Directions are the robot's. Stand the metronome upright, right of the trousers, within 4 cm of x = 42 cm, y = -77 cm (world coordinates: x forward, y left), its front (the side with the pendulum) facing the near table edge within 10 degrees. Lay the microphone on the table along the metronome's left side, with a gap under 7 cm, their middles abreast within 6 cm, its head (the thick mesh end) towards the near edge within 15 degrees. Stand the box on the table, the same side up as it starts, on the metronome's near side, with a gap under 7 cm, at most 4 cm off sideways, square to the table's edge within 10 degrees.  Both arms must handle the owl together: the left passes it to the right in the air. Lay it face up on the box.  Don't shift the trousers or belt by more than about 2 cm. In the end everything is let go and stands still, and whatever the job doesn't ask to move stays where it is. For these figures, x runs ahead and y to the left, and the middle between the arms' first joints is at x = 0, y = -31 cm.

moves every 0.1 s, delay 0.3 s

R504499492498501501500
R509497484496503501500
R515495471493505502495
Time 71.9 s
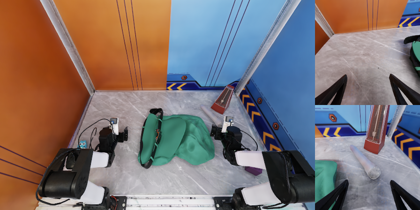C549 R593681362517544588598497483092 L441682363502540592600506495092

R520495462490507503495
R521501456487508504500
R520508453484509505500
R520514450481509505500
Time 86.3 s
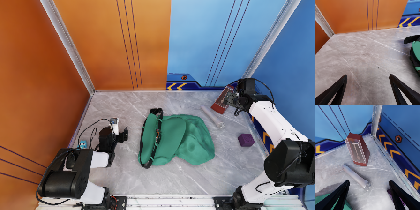C549 R607646384532573560587501451088 L441682363502540592600506495092

R506495520501511497500
R505495523501510497500
R503497521501508497500
R503497516501507497500
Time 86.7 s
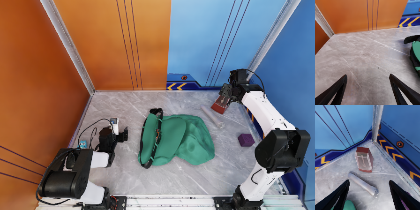C549 R604642394537570561583505444088 L441682363502540592600506495092

R505497511501506497500
R507499509500505497500
R507501508500505497500
R507502509500504497500
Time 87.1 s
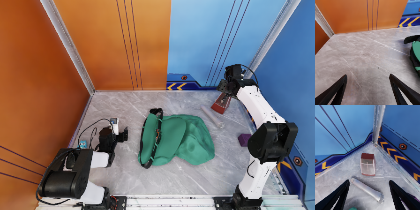C549 R603641401540569560580505441088 L441682363502540592600506495092

R507503510500504497500
R507503510500504497500
R507502510500504497500
R507501506500504497500
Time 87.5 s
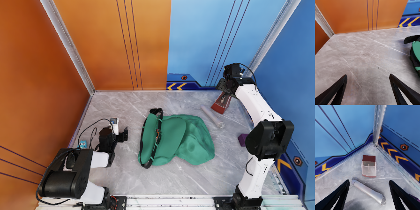C549 R603642403540570560580505440088 L441682363502540592600506495092

R507499504500504497500
R507498502501504497500
R507498502501504496500
R508498502501504496500
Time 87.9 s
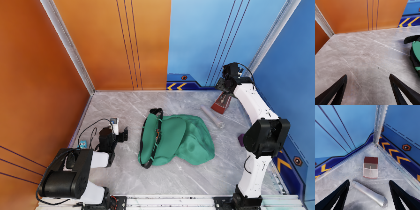C549 R603643405540570559580505440088 L441682363502540592600506495092

R507498502501504497500
R506499503501503497500
R504499503
R502499502
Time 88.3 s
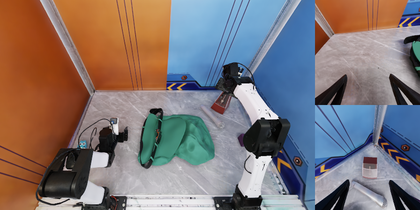C549 R603643405542569559579504439088 L441682363502540592600506495092

R501497501
R500497501
R499498501
R499498501
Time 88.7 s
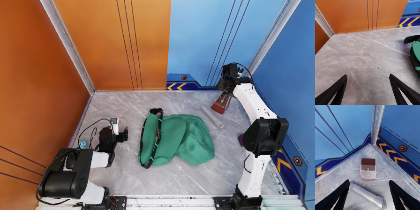C549 R605643406545569558578502437088 L441682363502540592600506495092

R499498501
hold
hold
hold
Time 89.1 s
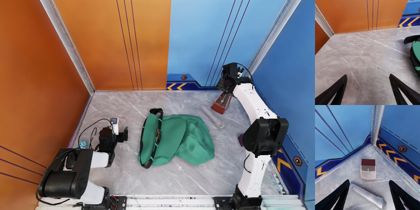C549 R605643406545568558578503437088 L441682363502540592600506495092

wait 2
R501504504499500501500
R503508508
R508519515497501501500
R511530517494502501500
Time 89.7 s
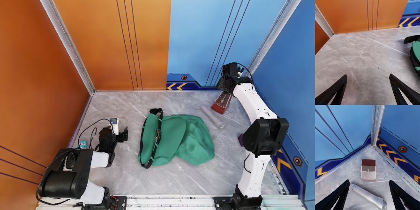C549 R605643406545568558578503437088 L441682363502540592600506495092

R511529514494502501500
R513529508494502501500
R515523503494503501500
R515518504496503501500
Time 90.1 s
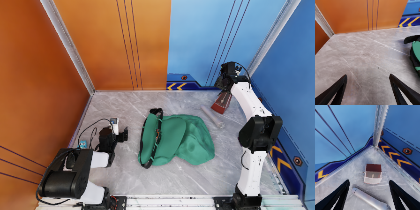C549 R605646412545567559578503437088 L441682363502540592600506495092

R514517504496502501500
R512519500495502501500
R510517499496502501500
R510516499496501501500
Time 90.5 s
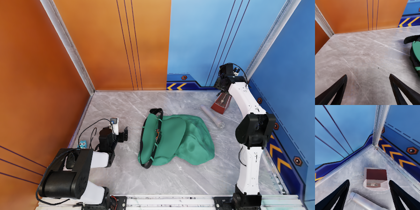C549 R607651415546569556577502436088 L441682363502540592600506495092

R510515499496502501500
R511516500496502501500
R511517500496502501500
R510515497496501501500
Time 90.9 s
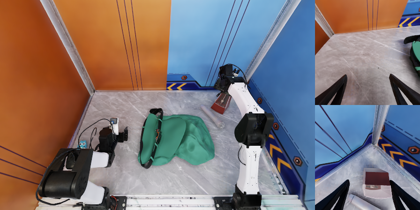C549 R608654416546570555576501435088 L441682363502540592600506495092

R509512496496501501500
R508510496497501501500
R507510496497501501500
R507509496497501501500
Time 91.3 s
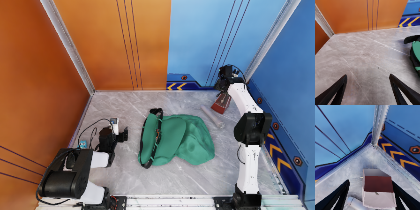C549 R609656418547570554575501434088 L441682363502540592600506495092

R507509496497501501500
R506509496497501501500
R503509497497500501500
R500509498497500501500
R498508498
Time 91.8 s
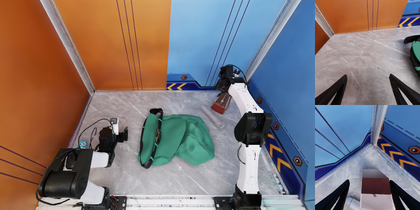C549 R611656417547570554575501434088 L441682363502540592600506495092

R498506499
R498502499
R499498500
R499498500
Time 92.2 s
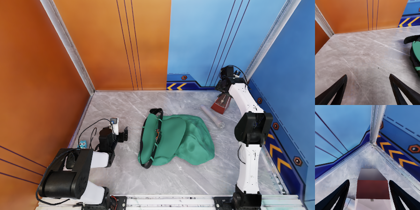C549 R612658417547572552575499433088 L441682363502540592600506495092

R500498500
R500498500
R500498500
hold
R500498500
hold
R500498500
R500498500
R500498500
R500498500
R500497501
R501497500
R501497501
R500497501
R500497501501500499460
R500497501501500499460
R501497501501500499460
R501497501501500500460
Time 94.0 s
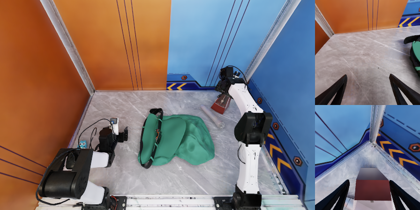C549 R612659416547572551575499433078 L441682363502540592600506495092

R501497500501499500460
R500497501501499499460
R500488502503499499490
R501478504505499499490
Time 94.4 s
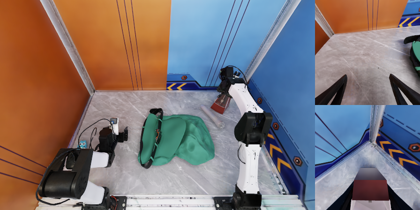C549 R612659416547572551574499433054 L441682363502540592600506495092

R507458502509495498490
R511438500512491497490
R519427488512483496490
R517428489513486496490
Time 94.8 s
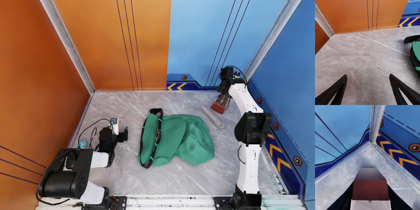C549 R612659416547572551575499433054 L441682363502540592600506495092

R522420483515482496490
R514427496517486496490
R511438490516483496490
R512446485515481495490
